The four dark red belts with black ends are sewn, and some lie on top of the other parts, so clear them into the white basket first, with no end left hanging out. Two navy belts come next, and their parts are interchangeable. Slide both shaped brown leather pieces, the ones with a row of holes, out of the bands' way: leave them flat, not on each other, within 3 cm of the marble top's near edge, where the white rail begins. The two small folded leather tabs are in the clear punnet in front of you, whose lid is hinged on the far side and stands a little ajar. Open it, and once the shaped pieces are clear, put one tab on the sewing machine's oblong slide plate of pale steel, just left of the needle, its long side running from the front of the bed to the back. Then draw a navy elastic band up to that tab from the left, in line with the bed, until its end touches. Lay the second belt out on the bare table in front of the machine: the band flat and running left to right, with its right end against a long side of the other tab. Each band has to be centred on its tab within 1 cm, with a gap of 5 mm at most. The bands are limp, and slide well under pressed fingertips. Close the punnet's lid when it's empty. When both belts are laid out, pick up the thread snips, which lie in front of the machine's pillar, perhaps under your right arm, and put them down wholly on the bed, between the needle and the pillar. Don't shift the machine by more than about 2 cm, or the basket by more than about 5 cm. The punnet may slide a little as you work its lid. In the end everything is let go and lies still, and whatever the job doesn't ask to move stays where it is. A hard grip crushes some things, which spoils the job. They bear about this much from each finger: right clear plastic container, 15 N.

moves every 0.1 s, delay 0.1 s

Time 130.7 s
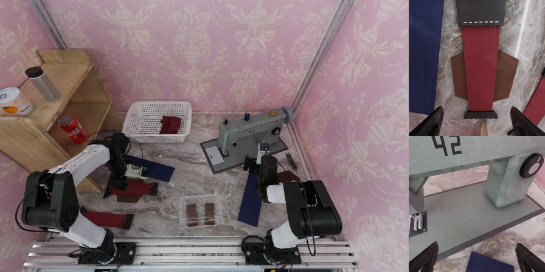C551 R564694375505541591600500494095 L416699345498600500499500400081

L501500495
L502500498
L501500500
hold
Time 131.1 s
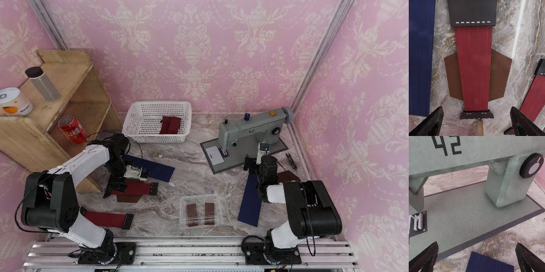C551 R564694375505541591600500494095 L416699344499600498499498400081

hold
hold
L499514501
L499526501501498500500
L499529502
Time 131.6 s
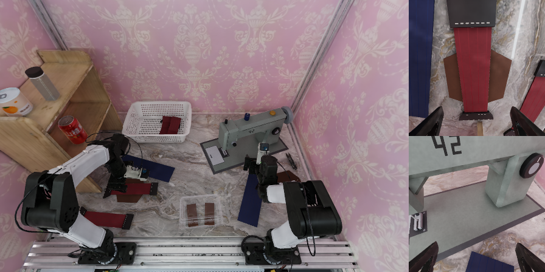C551 R564694375505541591600500494095 L416701342499600498499498400081

L499528506
L500526510
L500525508
L500522507
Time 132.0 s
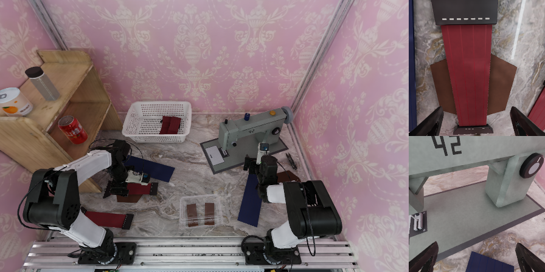C551 R564694375505541591600500494095 L415709342499600498499498400081

L500519507
L500516507
L500516505
L500515504
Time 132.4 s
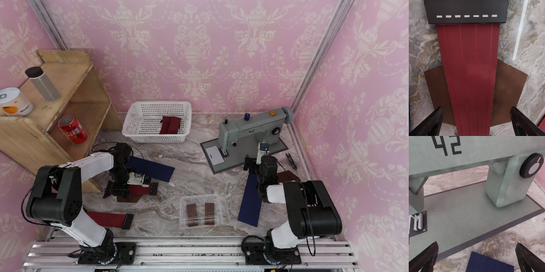C551 R564694375505541591600500494095 L415712343499600499499499400081

L500515504
L500514503
L500511503
L500508502
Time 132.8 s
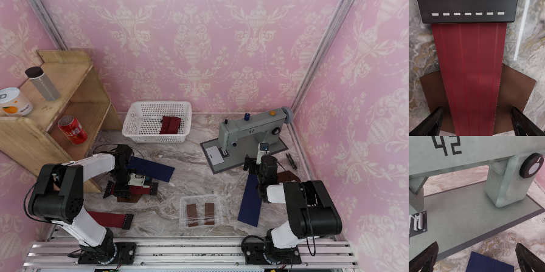C551 R564694375505541591600500494095 L416715343499600499499499400081

L500507503
L500507502
L500507501
L500506501
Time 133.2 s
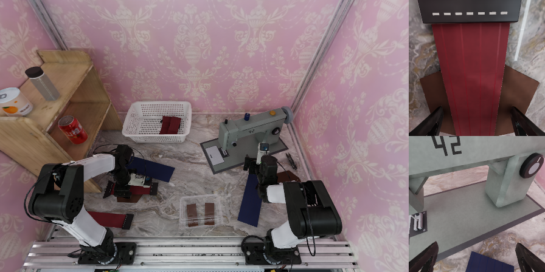C551 R564694375505541591600500494095 L416715343499600500499500400081

L500505501
L500504500
L500503501
L500503500
L500503500
L500503500
L500503500
L500503501
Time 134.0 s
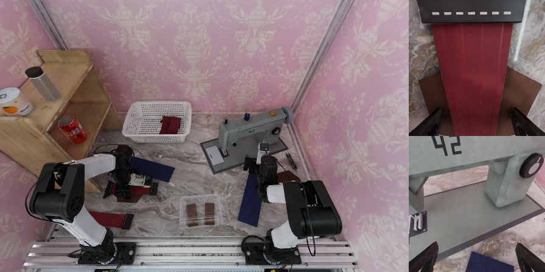C551 R564694375505541591600500494095 L416716343500600499500499400081

L500503500
L500503500
L500503501
L500503500500499500495
L500503500499500500495
L499503500499500500491
L499503499499500500491
L499503498499500500491
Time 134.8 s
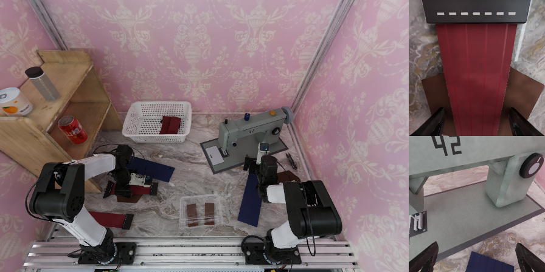C551 R564694375505541591600500494095 L416716344500600500501500400072

L499503498499500501491
L500503498499500501491
L499503497499500501491
L499503497499500501491
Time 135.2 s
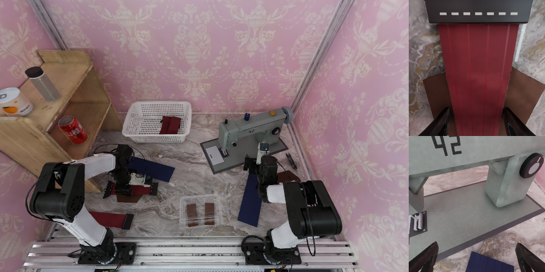C551 R564694375505541591600500494095 L416716344500600500501500400061

L499503497499500501491
L499503497499500501491
L499503497499501501491
L499503497499501501491
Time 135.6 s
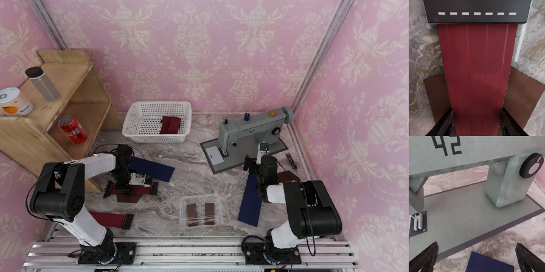C551 R564694375505541591600500494095 L416716344500600500501500400053

L499503497499501501495
L499503497499501501495
L499503497499501501495
L500503497499501501506
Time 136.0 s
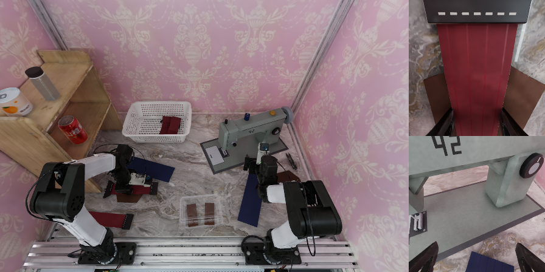C551 R564694375505541591600500494095 L416716344500600500501500400053

L500503497
L499503497
L499503497
L499503497
L500503497
L499503497
L499503497
L499503497
L499503497
L499503497
L500503497
L499484497
L499465497
L500447499499497498500
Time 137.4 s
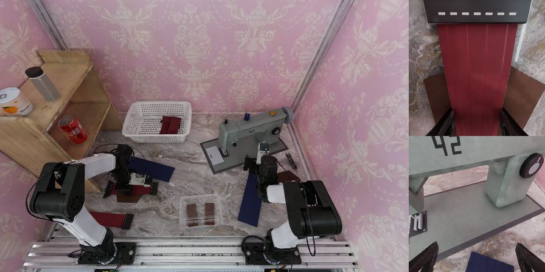C551 R564694375505541591600500494095 L416715343499600498501498400053

L501431504502493496500
L502430511503486492500
L504436512502482488500
L508443518502479486500
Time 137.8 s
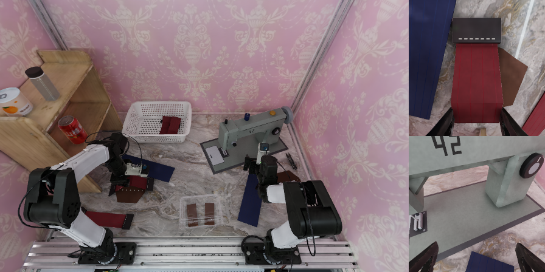C551 R564694375505541591600500494095 L415697350505600503512502401053

L511446524502478485500
L514448532503477485500
L514450537503476485500
L514450538504476485500
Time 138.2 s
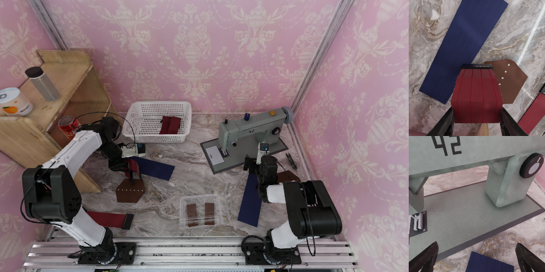C551 R564694375505541591600500494095 L418683361517598510534504406053

L513449539506476485500
L513450539507475485500
L513452541508475486500
L512458540508477487500
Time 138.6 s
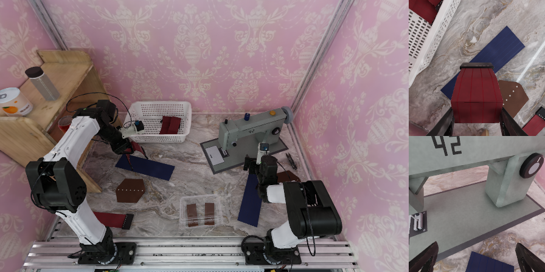C551 R564694375505541591600500494095 L422670377526594524559504419053

L511462540508478489500
L510467534508482490500
L510470538509483492500
L511471541511484492500
